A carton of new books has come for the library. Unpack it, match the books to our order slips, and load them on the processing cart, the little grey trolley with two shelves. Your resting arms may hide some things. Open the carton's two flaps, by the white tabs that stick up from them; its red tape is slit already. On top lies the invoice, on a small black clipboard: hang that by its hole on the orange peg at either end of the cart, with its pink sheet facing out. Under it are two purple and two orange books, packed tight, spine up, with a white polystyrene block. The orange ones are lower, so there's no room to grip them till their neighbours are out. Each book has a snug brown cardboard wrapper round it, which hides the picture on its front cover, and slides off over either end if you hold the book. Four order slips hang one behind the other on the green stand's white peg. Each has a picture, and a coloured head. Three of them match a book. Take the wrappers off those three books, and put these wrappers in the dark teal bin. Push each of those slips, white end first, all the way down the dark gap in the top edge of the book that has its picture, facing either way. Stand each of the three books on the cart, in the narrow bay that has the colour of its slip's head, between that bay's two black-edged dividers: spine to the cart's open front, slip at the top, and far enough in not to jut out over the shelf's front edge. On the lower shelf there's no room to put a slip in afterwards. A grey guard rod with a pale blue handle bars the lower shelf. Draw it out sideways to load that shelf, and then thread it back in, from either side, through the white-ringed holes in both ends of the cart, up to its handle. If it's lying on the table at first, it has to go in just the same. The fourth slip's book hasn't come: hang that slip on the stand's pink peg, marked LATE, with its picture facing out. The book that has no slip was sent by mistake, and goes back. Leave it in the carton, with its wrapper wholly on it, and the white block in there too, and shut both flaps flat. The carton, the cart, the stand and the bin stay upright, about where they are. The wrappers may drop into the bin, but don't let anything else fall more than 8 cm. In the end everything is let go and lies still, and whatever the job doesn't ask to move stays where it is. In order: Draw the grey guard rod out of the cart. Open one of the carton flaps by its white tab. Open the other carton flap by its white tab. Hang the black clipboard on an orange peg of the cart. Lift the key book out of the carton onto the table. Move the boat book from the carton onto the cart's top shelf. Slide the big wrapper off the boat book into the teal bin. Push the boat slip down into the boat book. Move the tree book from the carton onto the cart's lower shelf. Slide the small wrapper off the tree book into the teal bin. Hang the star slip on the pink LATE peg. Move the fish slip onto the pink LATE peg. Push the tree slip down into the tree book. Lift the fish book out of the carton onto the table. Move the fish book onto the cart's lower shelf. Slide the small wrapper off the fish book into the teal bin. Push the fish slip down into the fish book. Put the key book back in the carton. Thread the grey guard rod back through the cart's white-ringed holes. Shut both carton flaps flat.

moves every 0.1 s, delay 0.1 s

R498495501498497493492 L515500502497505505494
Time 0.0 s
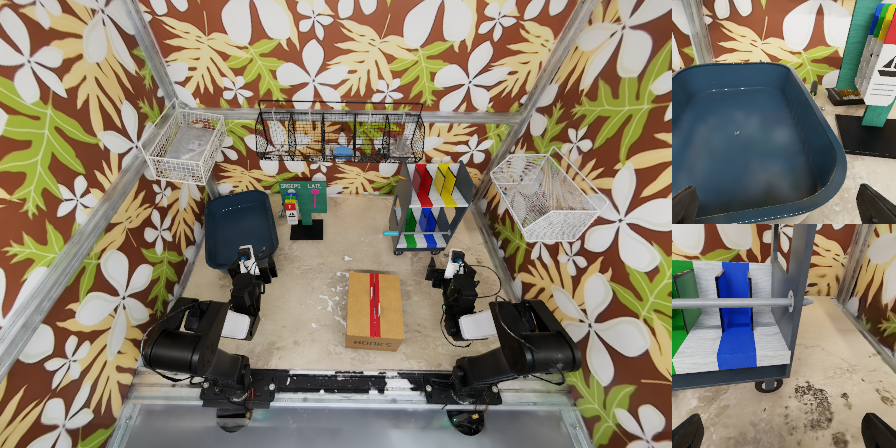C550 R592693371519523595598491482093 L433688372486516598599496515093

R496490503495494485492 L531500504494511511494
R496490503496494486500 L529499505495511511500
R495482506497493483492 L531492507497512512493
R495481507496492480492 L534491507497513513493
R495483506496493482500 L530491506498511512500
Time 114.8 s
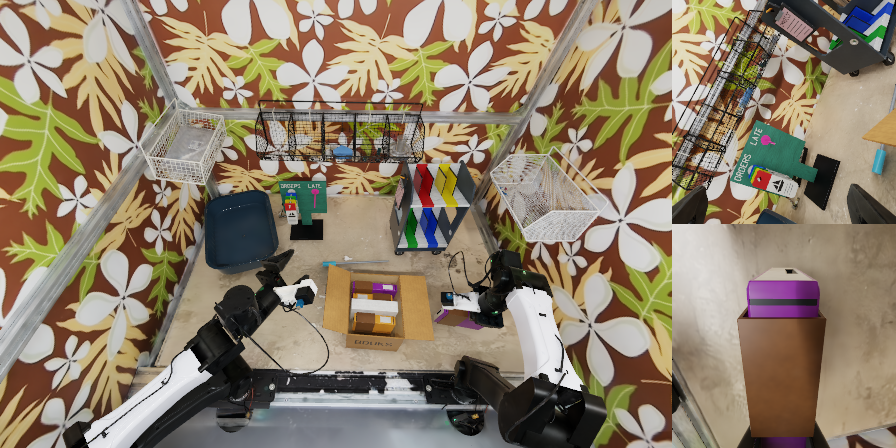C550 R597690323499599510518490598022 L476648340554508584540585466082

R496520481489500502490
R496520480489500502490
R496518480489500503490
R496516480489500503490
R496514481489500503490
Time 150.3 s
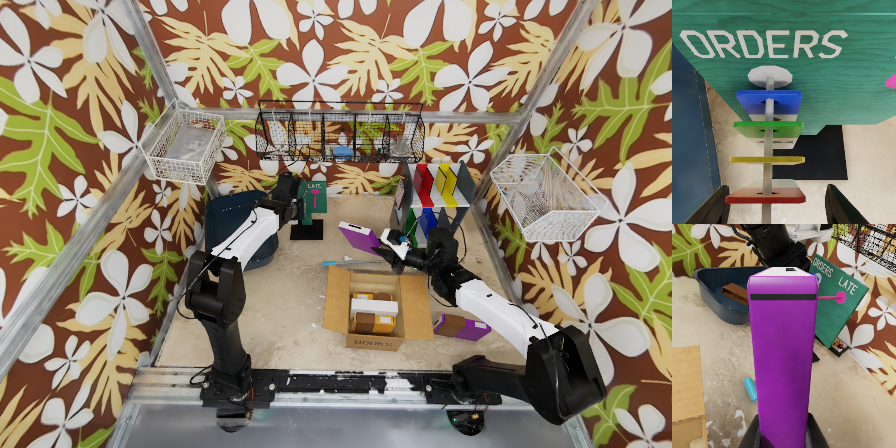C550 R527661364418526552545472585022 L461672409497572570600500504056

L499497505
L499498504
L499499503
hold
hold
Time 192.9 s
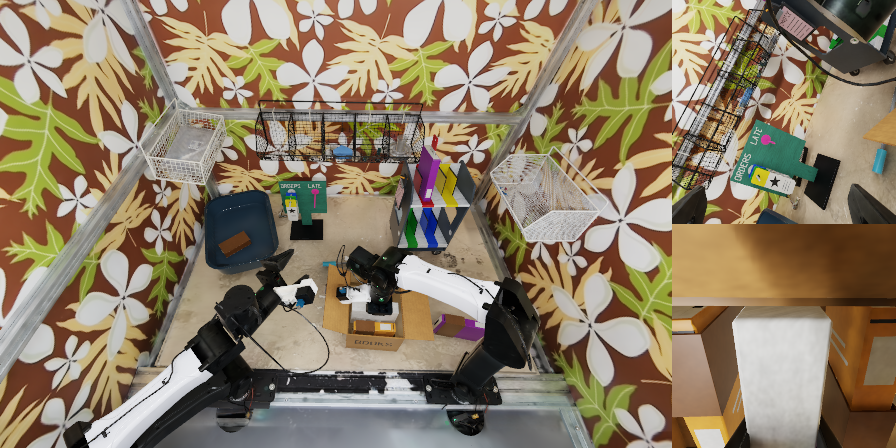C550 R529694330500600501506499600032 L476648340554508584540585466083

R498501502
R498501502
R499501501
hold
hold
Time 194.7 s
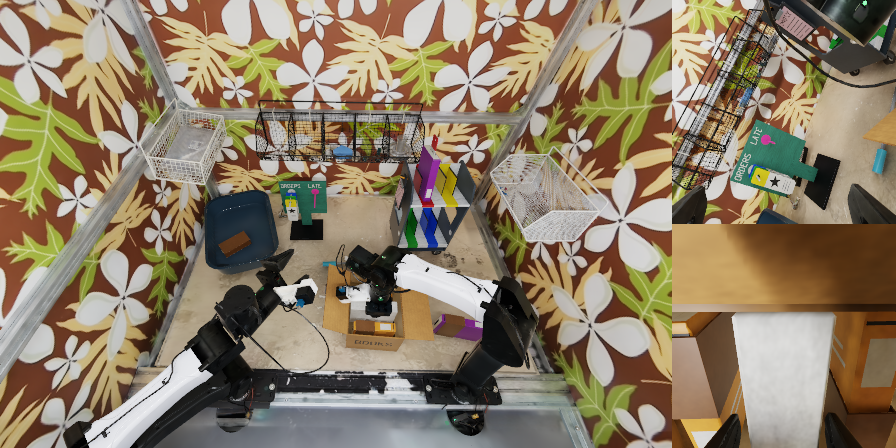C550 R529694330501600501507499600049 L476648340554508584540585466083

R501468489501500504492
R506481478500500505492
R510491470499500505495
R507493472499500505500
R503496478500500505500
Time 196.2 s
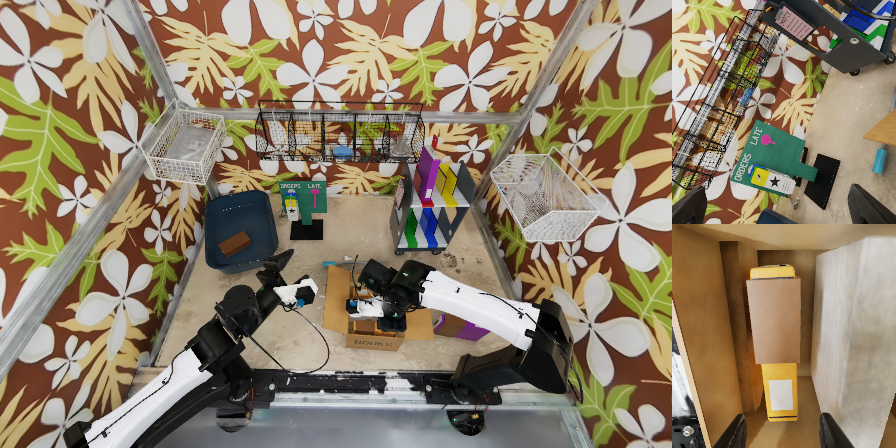C550 R534689317495600501508499600042 L476648340554508584540585466083

R495495498501499504500
R495495498501499504500
R496495498501499503500
R498497499
hold
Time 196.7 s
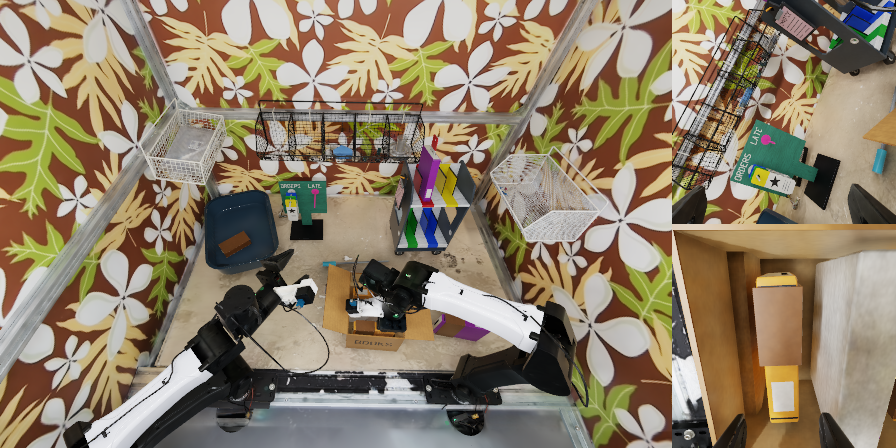C550 R533688317492600502507499600042 L476648340554508584540585466083

hold
hold
R499505501500499501500
R498510502500498501500
R499514501
R499515502501497501500
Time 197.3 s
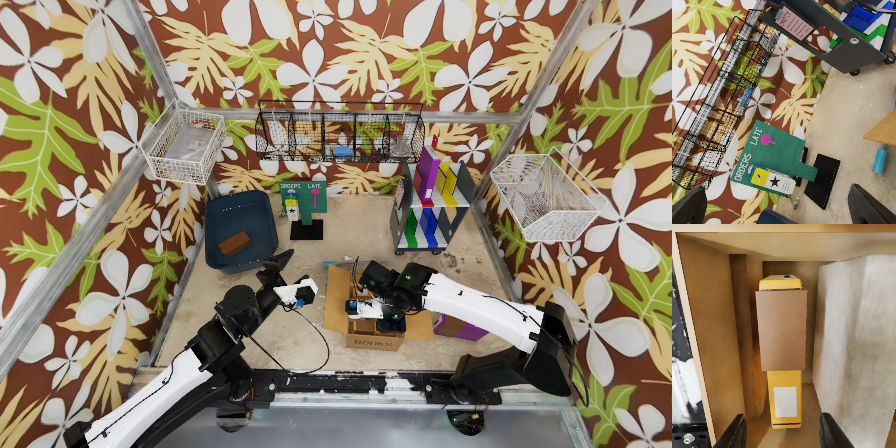C550 R533689316491600501507499600042 L476648340554508584540585466083

R499515503501497501500
R498514503501497501500
R497512504
R497512504
R498509503
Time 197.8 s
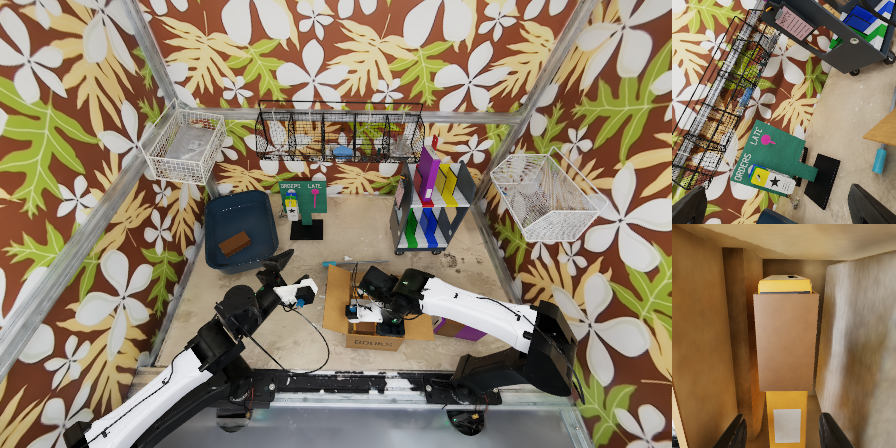C550 R532694316491600502505499600042 L476648340554508584540585466083

R499510503
R499510502
R500511502
R501511502
R501512501
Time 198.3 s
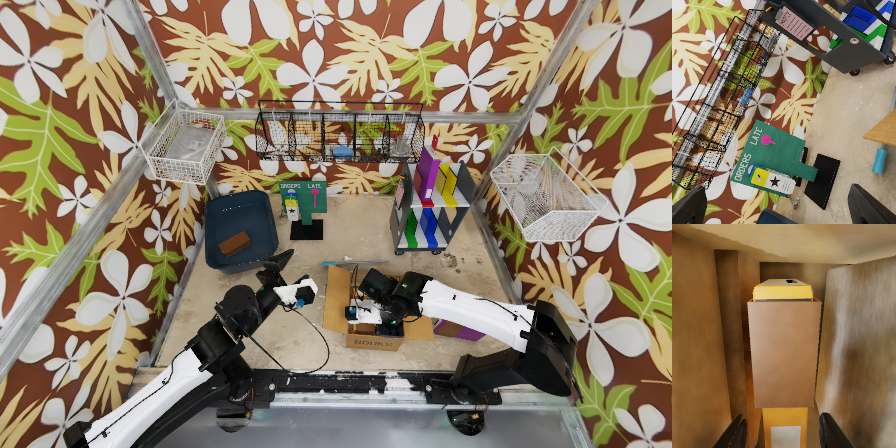C550 R532697317489599503504498600042 L476648340554508584540585466083

R501512501
R502511500498499497500
R503509499498499497500
R504508499498500497500
R504507499498500497500
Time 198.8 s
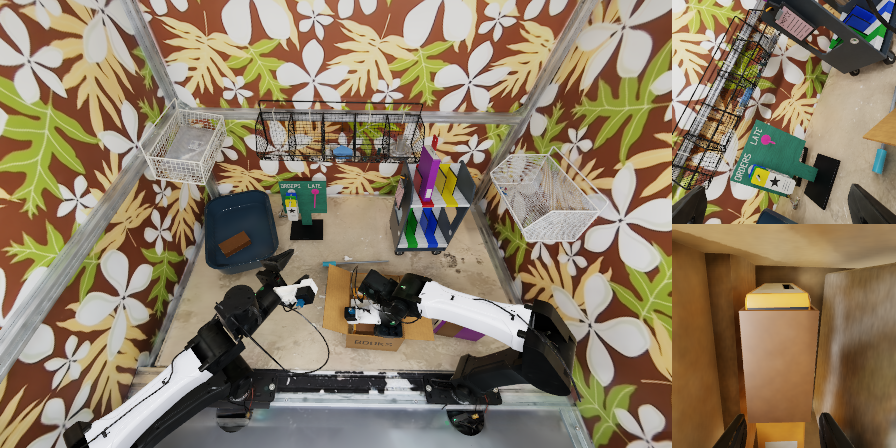C550 R531699317488599504504497600042 L476648340554508584540585466083

R504507499498500497500
R504506499498500497500
R504506498498500497500
R503505498498500498500
R503503498
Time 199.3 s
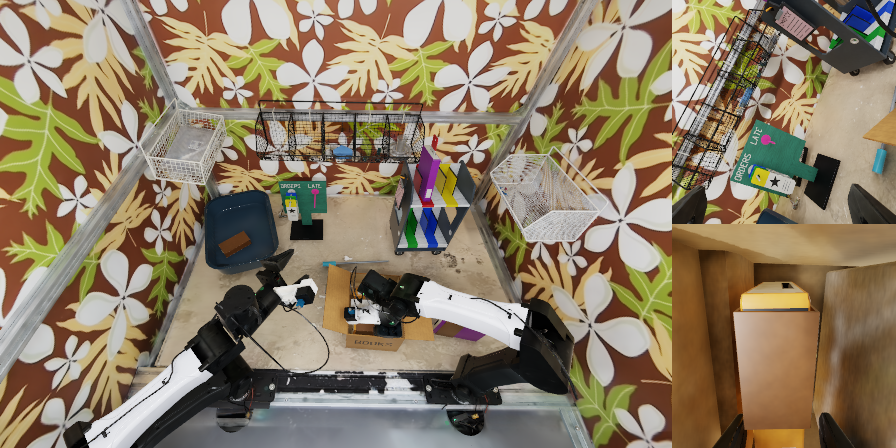C550 R532700317490599503504497600042 L476648340554508584540585466083

R503502498
R502501498
R501500498
R501500498
R501500498
R501500498
R501500498
R501500498
R501500498
R501500498
R501500498
R501500498499499499460
R501500498499499499460
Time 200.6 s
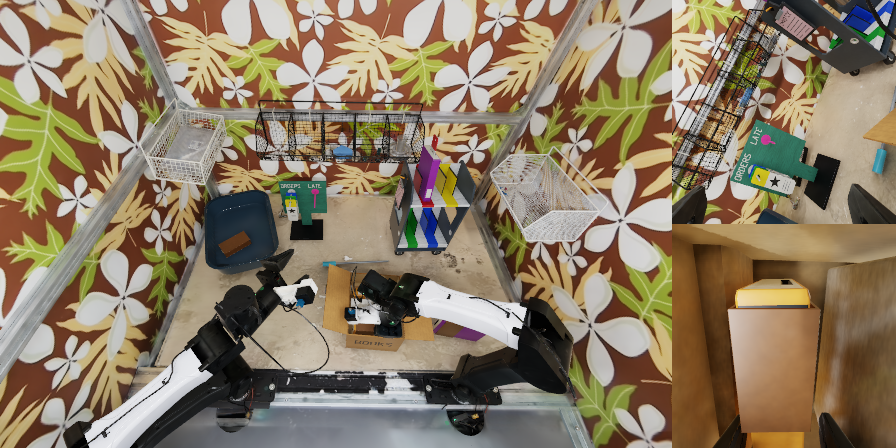C550 R532700317490599503504498600042 L476648340554508584540585466083

R499499501501500500477
R499499502501500500476
R499499502501500500476
R499499502
R499499502
R499499502
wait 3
R500494501
R501488500500500499490
R501483500
R498478503
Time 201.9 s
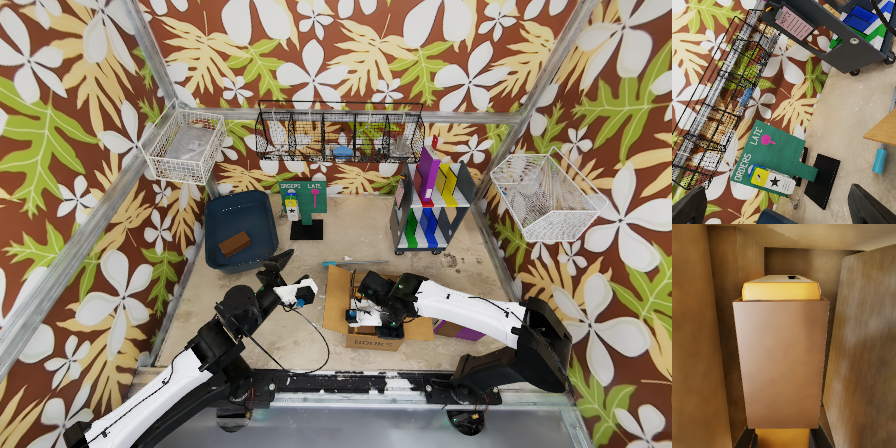C550 R534700316494600499504501600025 L476648340554508584540585466083

R497475503502500502490
R498472503502500503490
R498467502502500503490
R499464502502500503490
R500456501502500503490
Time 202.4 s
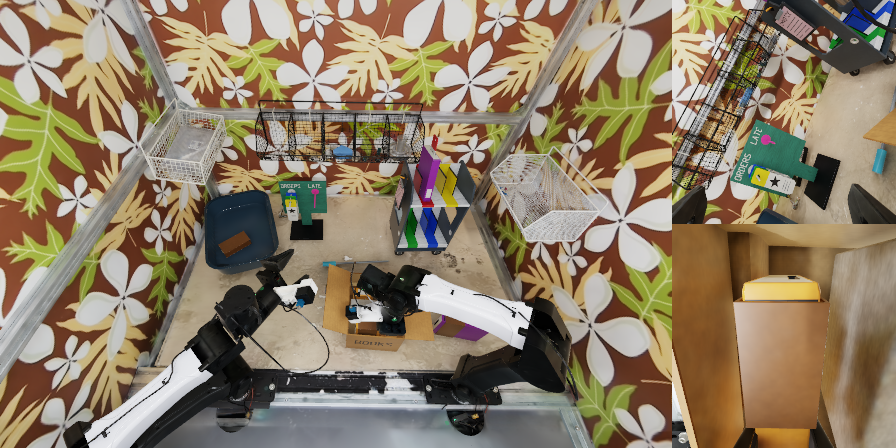C550 R534692316496600498504502600025 L476648340554508584540585466083

R501451500502500503490
R502460499502500503490
R501459500502500503490
R500458500502500503490
R496449502502499505490
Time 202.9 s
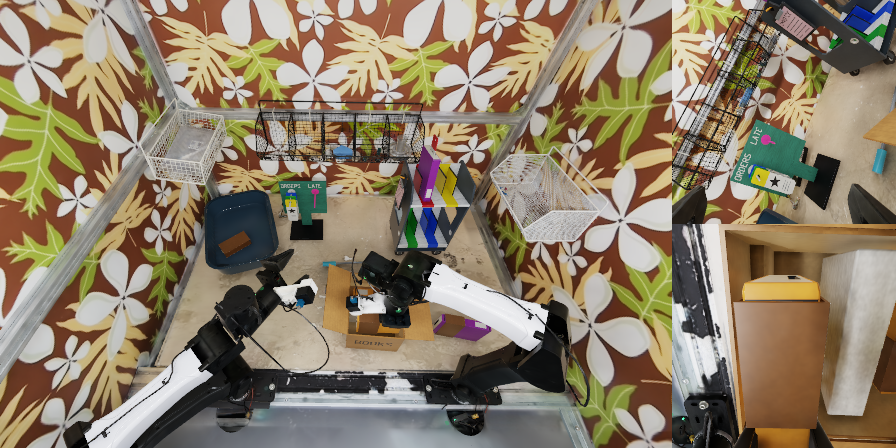C550 R534679316496600498503502600025 L476648340554508584540585466083

R496463502502499504490
R493478507503496510490
R489488513504492515490
R483486520507488522490
R479482526510486528490
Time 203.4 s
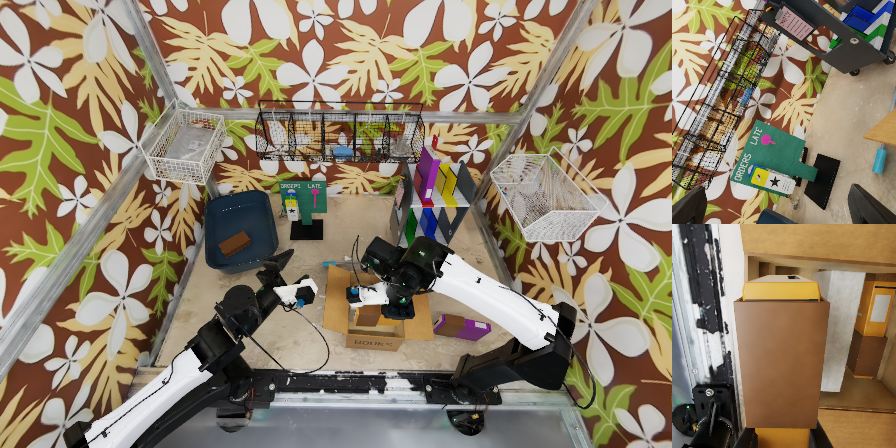C550 R532668317490599499499501600025 L476648340554508584540585466083

R477478526513484530490
R476476525515483530490
R475476525517483529490
R475475526518483529490
R475474527520484528490
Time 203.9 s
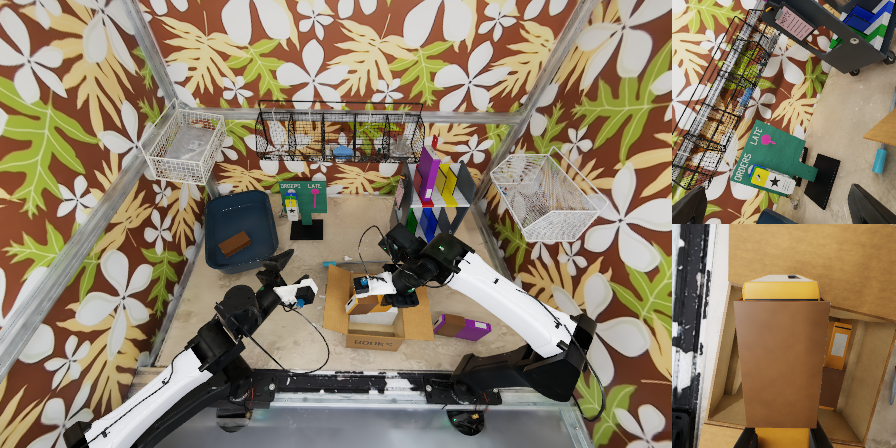C550 R530665324469595503486493599025 L476648340554508584540585466083

R475472527521484528490
R475470526523484527490
R475468526525484527490
R476466527527484527490
R477465527528484526490
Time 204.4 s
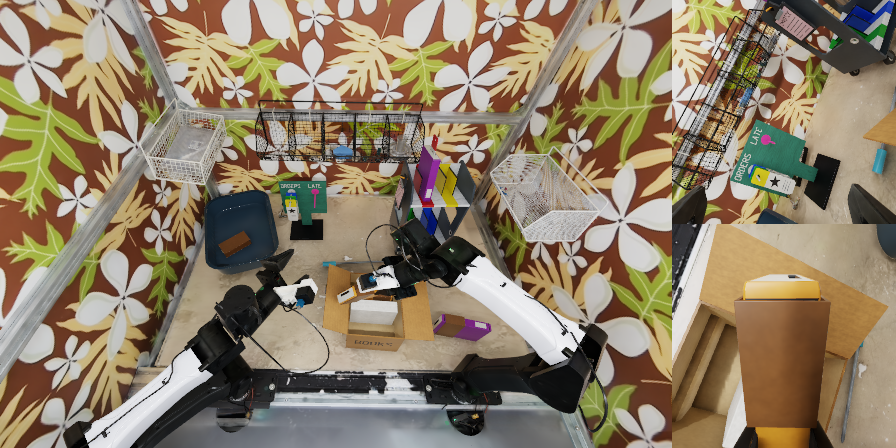C550 R525664331446584509472472592025 L476648340554508584540585466083

R478463527529485525490
R478462526530485524490
R479461525531486524490
R480459525532487523490
R482458525533487522490
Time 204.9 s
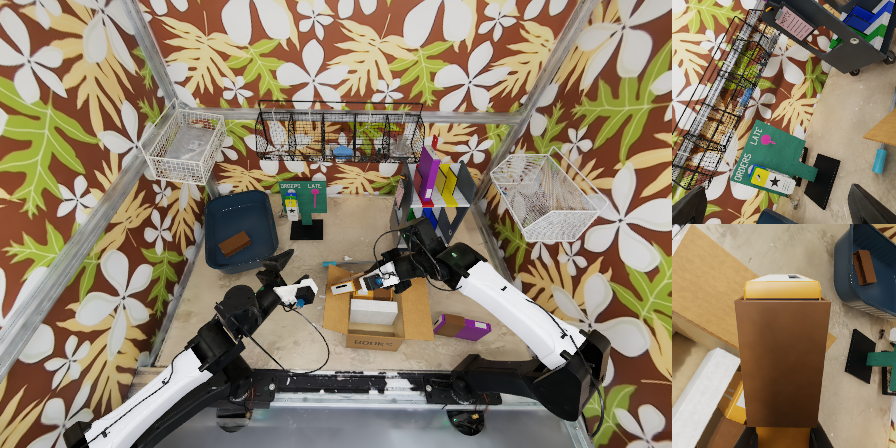C550 R520662338431570516465448578025 L476648340554508584540585466083

R483457525534488522490
R485459522532489520490 L511501490499506501500
R487460519530490518490 L521501481498511501500
R489460516527491516490 L526502477498514502500
R491462513523494515490 L517501484498509501500
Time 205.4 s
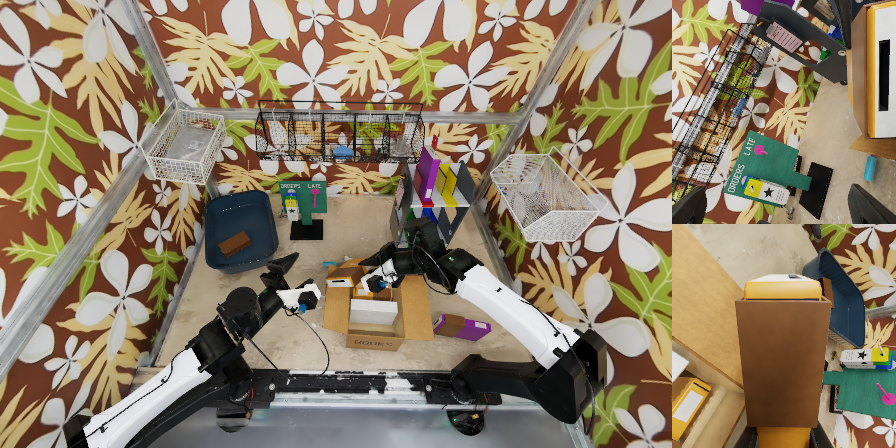C550 R517660344421557522465428559025 L481648336560509579536585462083

R494465510518496512490 L514498491499506500500
R495468507515497511490 L514496494500506500500
R496468506513498510490 L516495495500506499500
R497469506512499510490 L515491496501506498500
R497470506511499510490 L514487496502506497500
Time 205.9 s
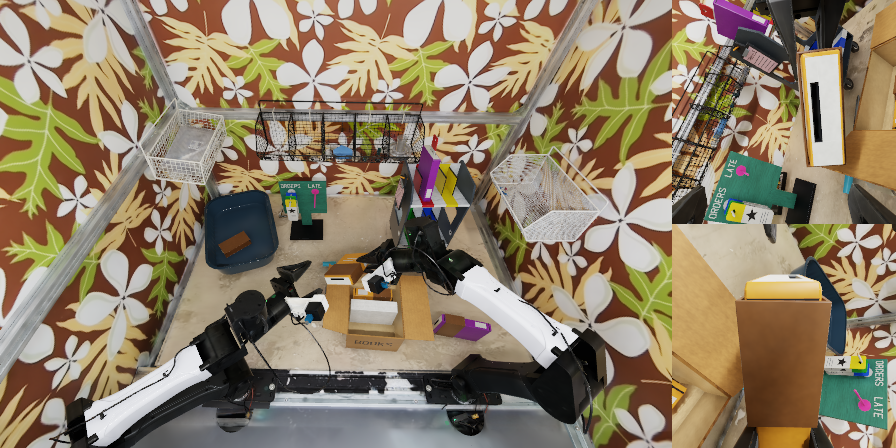C550 R515658346418552523466422552025 L487651332567513573530585457083

R498473506510499509490 L512485496503505496500
R497478505508499507490 L512485496503506496500
R497486504506500505490 L513486495503506496500
R498492503504500503490 L513487496503506497500
R499496502 L510488496503505497500
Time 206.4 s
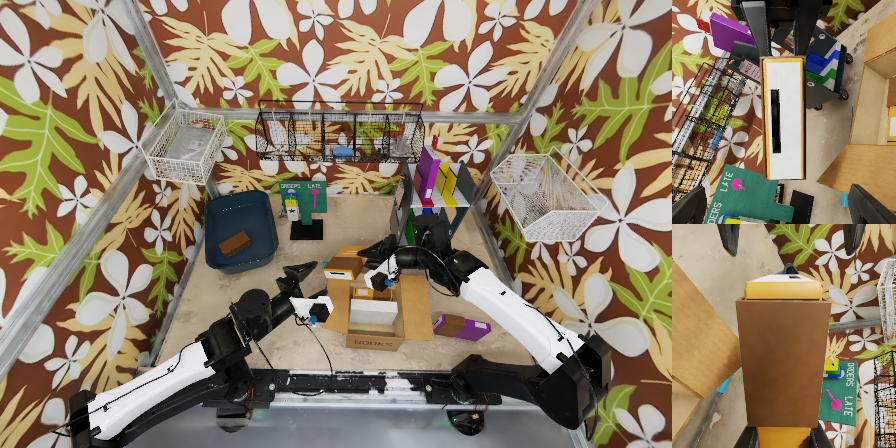C550 R515651347414543526471415545025 L491650332571512570529585456083

R500498501 L507488497502503497500
R500500501 L504488497502502497500
L504488498502502497500
L503489499502501497500
L502489499502501498500
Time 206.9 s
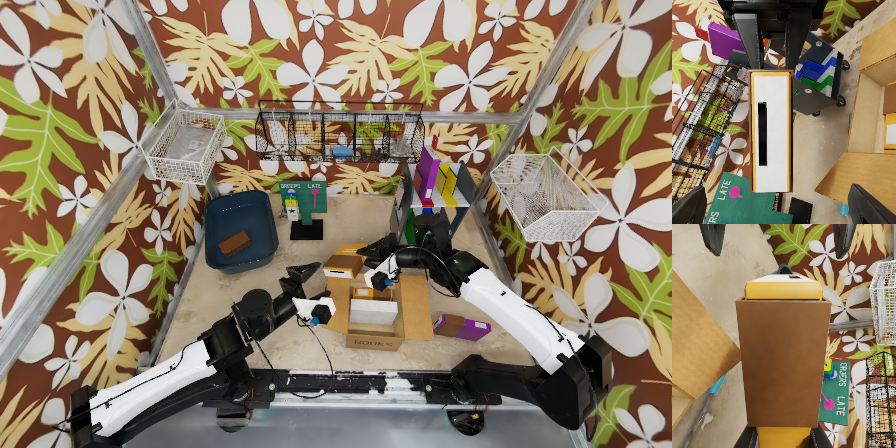C550 R514650347413542527472414543025 L492650331572512568528585456083

L502490499
L501493499
L501498499
L501502499
L501503500
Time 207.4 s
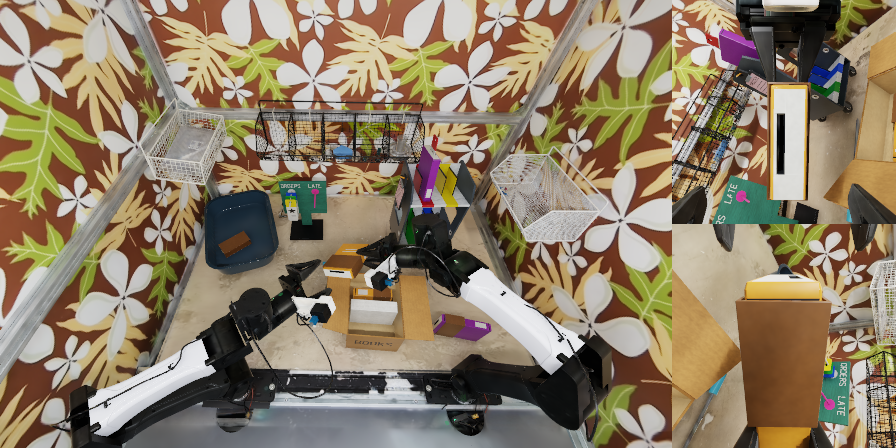C550 R514650347413542527472414543025 L493647331573509568530585457083

L501502500
L500502500
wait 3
L503500503501500499500
L507499506
L510499509
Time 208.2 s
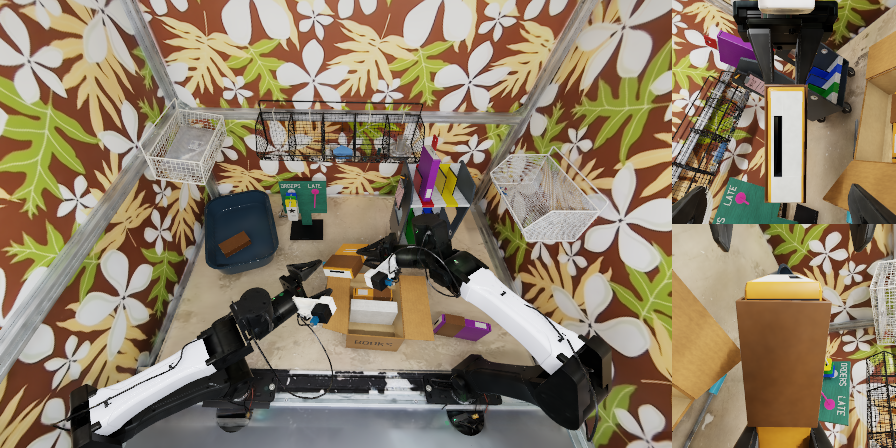C550 R514650347413542527472414543025 L493647331573508567530585457083

L512500510
L511497509502499499500
L511493509503499498500
L510491510503499497500
L509491511503499497500
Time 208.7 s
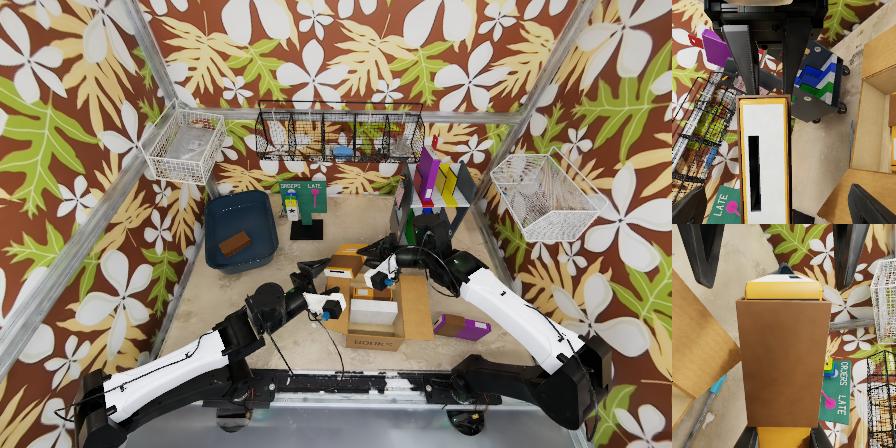C550 R515650347413542527472414544025 L499651334574512567526586456083

L508490511503499497500
L508491510503499497500
L507492509502499497500
L505493509502499498500
L504494508
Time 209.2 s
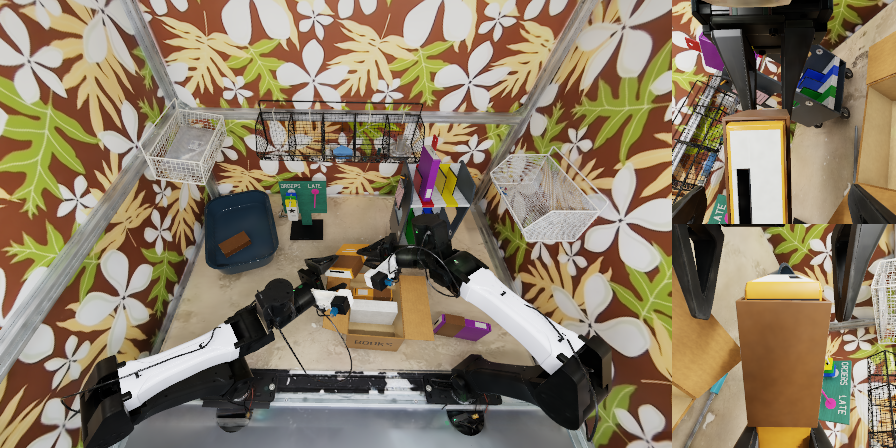C550 R515650347413542527472414544025 L503651337574511567527586456083

L504495509
L504496508
L502495507
L500494505
L499492504
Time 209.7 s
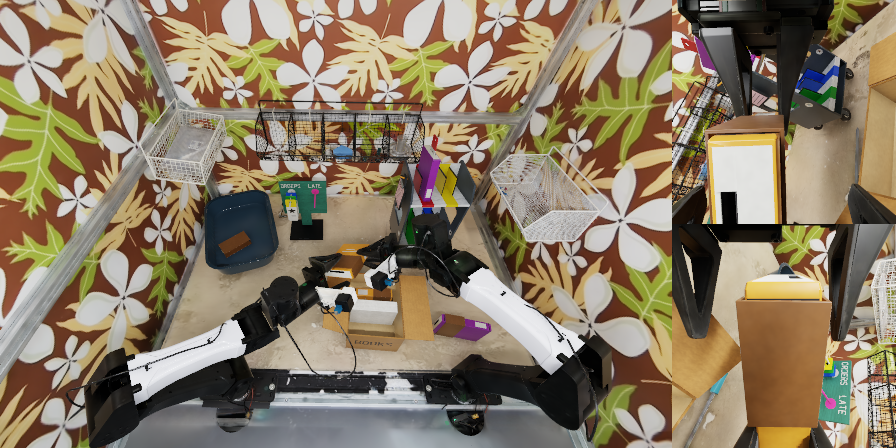C550 R515650347413542527472414544025 L505652339574511567527586457083

L499494504
L499495504
L498495504
L499496503
L499497501
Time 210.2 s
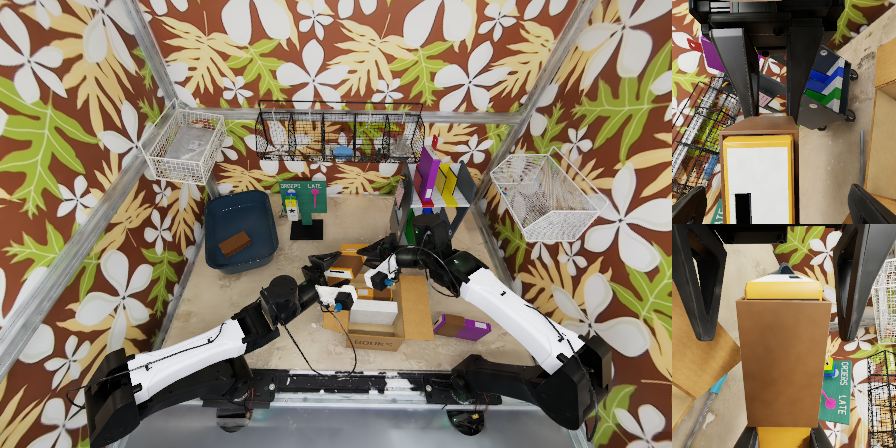C550 R515650347413542527472414544025 L505650339574509567528586458083

hold
hold
hold
L500501500499500500495
L500501500499500500495
L500501500499500500492
